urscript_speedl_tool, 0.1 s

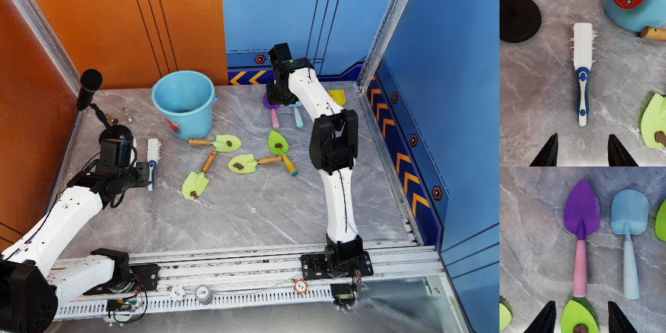R 104 739 732, -3 89 45, 100 0 6, 43. L -330 751 448, -4 79 61, 100 0 7, 43. Camera 878, 0 85 53, 100 0 0

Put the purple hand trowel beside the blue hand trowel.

speedl(in_tool([0.001, 0.009, 0.000, 0.00, 0.00, 0.00]), a=5) # right
rq_move(134) # right
speedl(in_tool([0.003, -0.001, -0.002, 0.00, 0.00, 0.00]), a=5) # left
rq_move(135) # left
